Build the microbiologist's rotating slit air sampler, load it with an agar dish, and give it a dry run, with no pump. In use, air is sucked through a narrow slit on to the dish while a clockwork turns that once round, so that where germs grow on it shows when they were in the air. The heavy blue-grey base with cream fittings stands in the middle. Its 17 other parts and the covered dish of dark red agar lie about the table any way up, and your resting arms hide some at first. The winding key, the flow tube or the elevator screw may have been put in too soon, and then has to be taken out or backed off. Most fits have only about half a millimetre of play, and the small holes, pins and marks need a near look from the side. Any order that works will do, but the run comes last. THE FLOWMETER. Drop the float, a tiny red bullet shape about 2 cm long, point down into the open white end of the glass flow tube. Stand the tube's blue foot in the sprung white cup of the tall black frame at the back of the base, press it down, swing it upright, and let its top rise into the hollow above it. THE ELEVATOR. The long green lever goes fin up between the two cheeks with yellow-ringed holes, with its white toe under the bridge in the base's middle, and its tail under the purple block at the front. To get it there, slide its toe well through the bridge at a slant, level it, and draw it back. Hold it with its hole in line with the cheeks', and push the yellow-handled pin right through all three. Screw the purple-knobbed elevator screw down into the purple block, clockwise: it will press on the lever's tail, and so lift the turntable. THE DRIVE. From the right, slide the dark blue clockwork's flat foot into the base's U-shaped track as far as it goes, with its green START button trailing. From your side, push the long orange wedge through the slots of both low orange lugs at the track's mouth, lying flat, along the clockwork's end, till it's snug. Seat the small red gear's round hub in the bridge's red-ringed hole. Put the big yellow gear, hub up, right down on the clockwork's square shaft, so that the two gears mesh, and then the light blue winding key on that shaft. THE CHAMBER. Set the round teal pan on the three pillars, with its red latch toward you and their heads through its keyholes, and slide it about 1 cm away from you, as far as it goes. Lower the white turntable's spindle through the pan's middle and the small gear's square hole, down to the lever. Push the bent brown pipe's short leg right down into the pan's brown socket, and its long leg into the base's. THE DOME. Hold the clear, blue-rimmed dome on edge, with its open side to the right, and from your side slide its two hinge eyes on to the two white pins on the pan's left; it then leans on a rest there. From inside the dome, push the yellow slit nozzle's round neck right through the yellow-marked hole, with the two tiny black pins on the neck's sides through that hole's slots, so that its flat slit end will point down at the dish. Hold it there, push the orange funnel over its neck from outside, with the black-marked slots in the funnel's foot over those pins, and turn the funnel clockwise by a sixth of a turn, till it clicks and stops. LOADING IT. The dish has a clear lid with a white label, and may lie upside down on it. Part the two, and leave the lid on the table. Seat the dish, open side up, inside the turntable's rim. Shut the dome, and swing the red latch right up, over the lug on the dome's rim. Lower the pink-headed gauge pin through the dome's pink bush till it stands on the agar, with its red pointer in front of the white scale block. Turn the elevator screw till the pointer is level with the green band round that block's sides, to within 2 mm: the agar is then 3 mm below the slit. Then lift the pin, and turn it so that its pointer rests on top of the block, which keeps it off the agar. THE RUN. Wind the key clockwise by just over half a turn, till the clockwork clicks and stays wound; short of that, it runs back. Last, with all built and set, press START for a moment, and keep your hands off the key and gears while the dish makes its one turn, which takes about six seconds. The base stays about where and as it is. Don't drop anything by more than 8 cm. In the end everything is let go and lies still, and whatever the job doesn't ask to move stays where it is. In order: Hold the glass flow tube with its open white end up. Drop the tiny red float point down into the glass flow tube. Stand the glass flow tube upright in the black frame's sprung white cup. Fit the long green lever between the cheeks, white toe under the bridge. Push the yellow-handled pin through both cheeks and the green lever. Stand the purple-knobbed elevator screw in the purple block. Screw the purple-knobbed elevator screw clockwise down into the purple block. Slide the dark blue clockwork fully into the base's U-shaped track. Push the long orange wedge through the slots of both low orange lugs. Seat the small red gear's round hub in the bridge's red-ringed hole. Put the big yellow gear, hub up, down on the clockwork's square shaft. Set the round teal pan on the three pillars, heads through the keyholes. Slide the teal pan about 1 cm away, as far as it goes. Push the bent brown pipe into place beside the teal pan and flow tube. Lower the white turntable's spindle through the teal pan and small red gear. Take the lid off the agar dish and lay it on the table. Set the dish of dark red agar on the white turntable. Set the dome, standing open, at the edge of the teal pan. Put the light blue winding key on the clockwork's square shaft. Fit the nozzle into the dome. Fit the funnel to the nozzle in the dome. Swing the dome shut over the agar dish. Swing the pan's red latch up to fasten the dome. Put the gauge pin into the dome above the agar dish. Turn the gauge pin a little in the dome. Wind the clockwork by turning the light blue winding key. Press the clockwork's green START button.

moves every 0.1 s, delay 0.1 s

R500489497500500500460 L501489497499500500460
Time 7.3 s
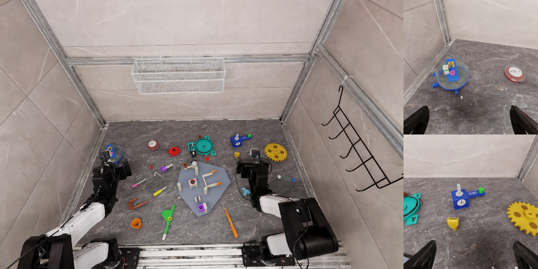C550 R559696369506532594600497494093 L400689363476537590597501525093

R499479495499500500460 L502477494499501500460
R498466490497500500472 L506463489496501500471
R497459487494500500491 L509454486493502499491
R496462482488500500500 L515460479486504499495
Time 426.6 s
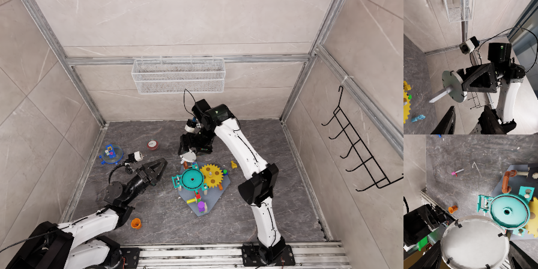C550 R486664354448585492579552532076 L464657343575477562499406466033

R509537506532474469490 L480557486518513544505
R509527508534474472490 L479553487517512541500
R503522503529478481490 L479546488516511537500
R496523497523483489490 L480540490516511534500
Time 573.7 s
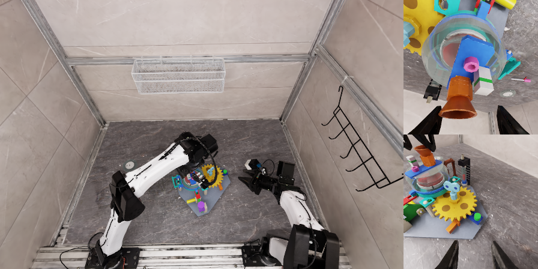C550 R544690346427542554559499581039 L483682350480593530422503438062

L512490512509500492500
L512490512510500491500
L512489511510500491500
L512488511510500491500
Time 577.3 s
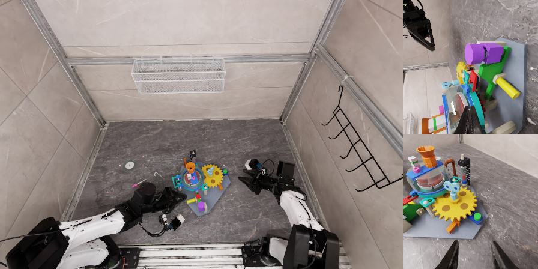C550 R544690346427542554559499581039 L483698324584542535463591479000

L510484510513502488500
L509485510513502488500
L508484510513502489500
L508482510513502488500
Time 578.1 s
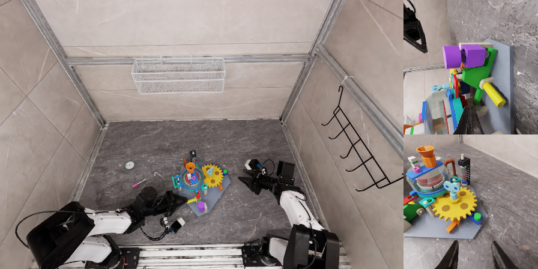C550 R544690346427542554559499581039 L483706324585540534465592481000

L508487507510501492500
L509482508510501491500
L509480508510501491500
L509480508510501491500
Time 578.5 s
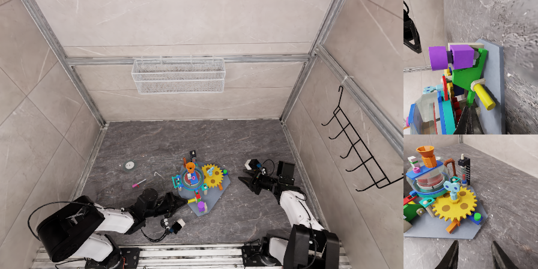C550 R544690346427542554559499581039 L483710323585541534464591480000

L510479508510501491500
L510480507510501491500
L510479508510501491500
L509479509510501492500
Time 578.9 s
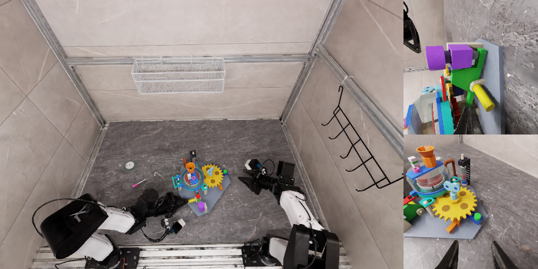C550 R544690346427542554559499581039 L484710324585540534465591480000

L509479509509501492500
L510479509509501492500
L511480508509501492500
L512480509510501492500
L512479510510501491500
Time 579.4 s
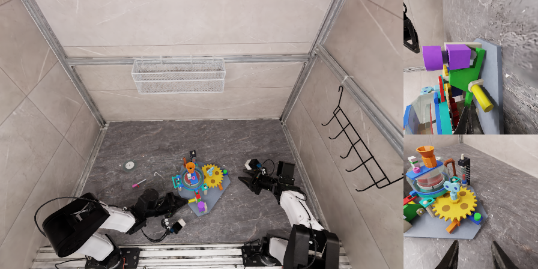C550 R544690346427542554559499581039 L484711324585541534464591480000

L512477511510501491500
L513475511511500491500
L513474512511500490500
L514474512511500490500
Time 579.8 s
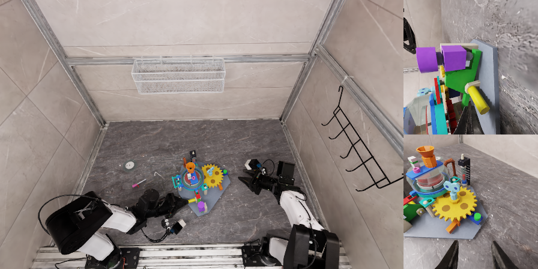C550 R544690346427542554559499581039 L484712323585542534463591480000

L513474513510500491500
L513474513510500491500
L513474513510500491500
L512476512510500491500
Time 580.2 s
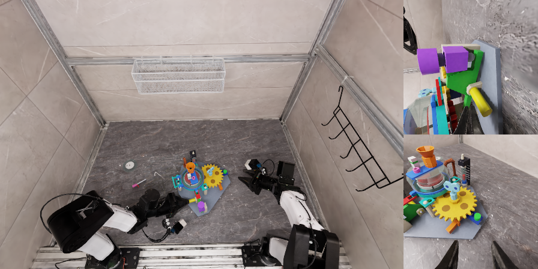C550 R544690346427542554559499581039 L485712324585541534464591480000

L512477511510500491500
L512477511510500491500
L512475511510500491500
L511474512510500491500
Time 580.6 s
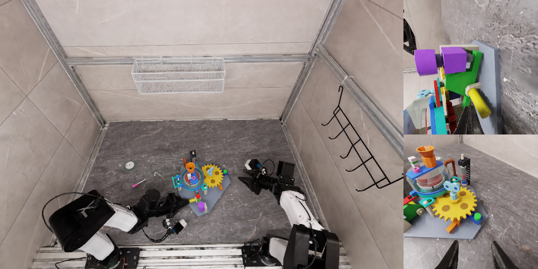C550 R544690346427542554559499581039 L485712324585541533464591480000

L510475511510500491500
L508478509508500492500
L506482506507500493500
L504484505506500494500
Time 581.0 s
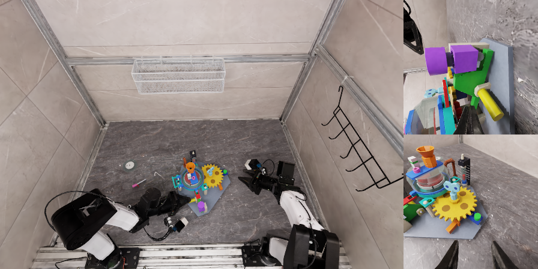C550 R544690346427542554559499581039 L487710326586537535467593484000

L503487504505500496500
L502492502503500497500
L501495501
L500498500
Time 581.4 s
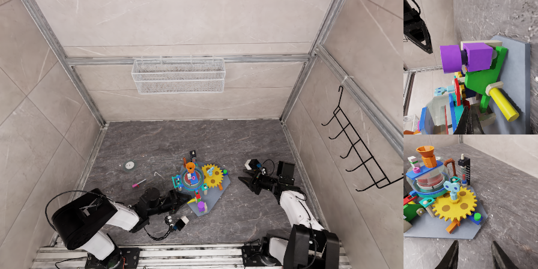C550 R544690346427542554559499581039 L488706327588531537471595488000

hold
hold
L499502499
L499502499
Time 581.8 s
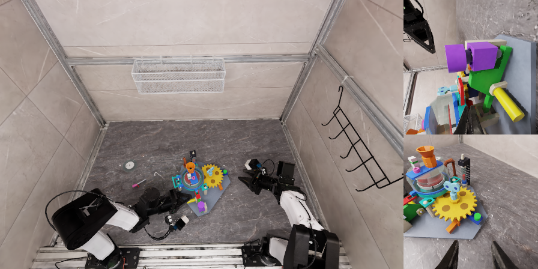C550 R544690346427542554559499581039 L488705327588530537472595489000

L499502499
L499502499
L499502499
L500502499
L500502499
L500502499
L499502499
L499502499
hold
L500501499
L501501499
hold
L501501500
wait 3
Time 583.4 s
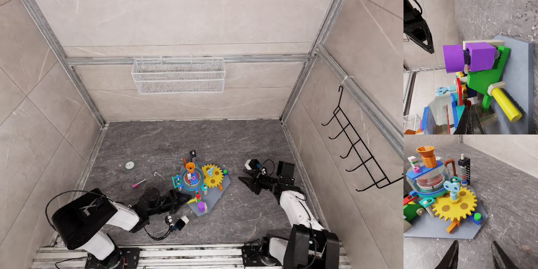C550 R544690346427542554559499581040 L488706327588531537471595488000

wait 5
L501499501
L501498501
L501498501
L501497502
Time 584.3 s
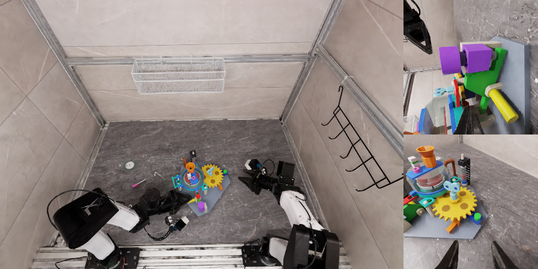C550 R544690346427542554559499581040 L488707327588532536471595488000

L501497502
L501497501
L500498501
hold
hold
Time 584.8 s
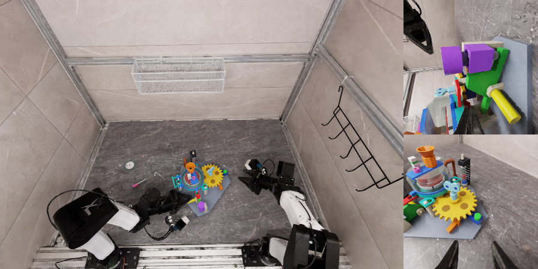C550 R544690346427542554559499581040 L488706327588531536471595488000

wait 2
L504501502
L507502504499500501500
L510502505
L508504504
L506508502497499502500
L505511501497499503500
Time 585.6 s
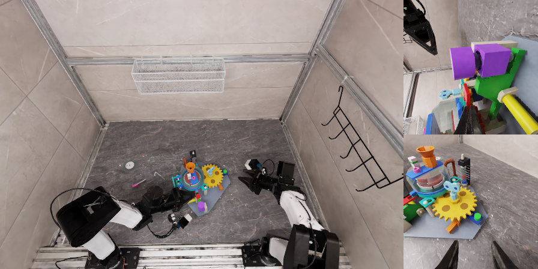C550 R544690346427542554559499581040 L491705328588529536473596490000

L506510502498499502500
L505508503
L505505502
L502502502
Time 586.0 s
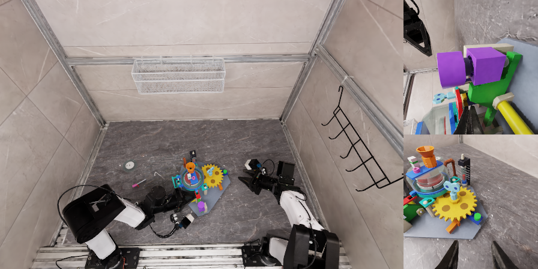C550 R544690346427542554559499581040 L493707329588531536471595488000

L501502501
L500503501
L500503500
L500503500
hold
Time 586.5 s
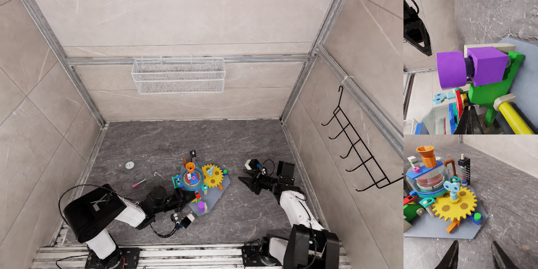C550 R544690346427542554559499581040 L493707329588531536471595488000

hold
hold
L501498499495500499500
L501497498491500497500
